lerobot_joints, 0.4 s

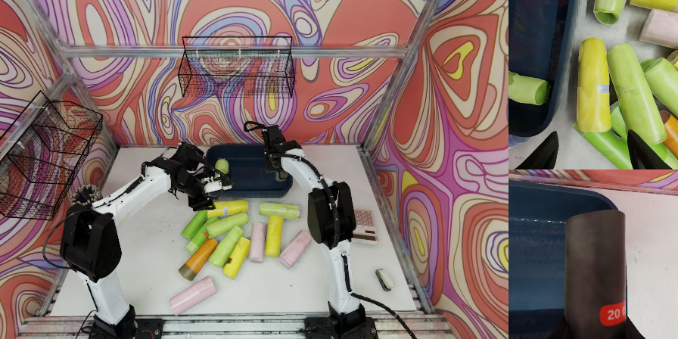R joints 21 128 114 -46 18 14, 533 -162 117, 54 -12 -83, -1 -99 14, 34. L joints -25 107 89 -51 15 54, 373 86 133, 19 -38 -90, -97 -19 -13, 63. Camera -119 -61 885, 63 0 -77, -1 -100 0
{"right_j1.pos": 20.7, "right_j2.pos": 128.3, "right_j3.pos": 113.5, "right_j4.pos": -45.8, "right_j5.pos": 17.7, "right_j6.pos": 14.3, "right_grip.pos": 37, "left_j1.pos": -25.2, "left_j2.pos": 106.6, "left_j3.pos": 88.7, "left_j4.pos": -51.5, "left_j5.pos": 14.7, "left_j6.pos": 54.0, "left_grip.pos": 68}

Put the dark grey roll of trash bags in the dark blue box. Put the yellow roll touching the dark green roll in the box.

{"right_j1.pos": 19.8, "right_j2.pos": 136.4, "right_j3.pos": 111.6, "right_j4.pos": -34.3, "right_j5.pos": 17.0, "right_j6.pos": 12.6, "right_grip.pos": 0, "left_j1.pos": -26.0, "left_j2.pos": 121.7, "left_j3.pos": 94.7, "left_j4.pos": -48.1, "left_j5.pos": 18.4, "left_j6.pos": 50.7, "left_grip.pos": 74}
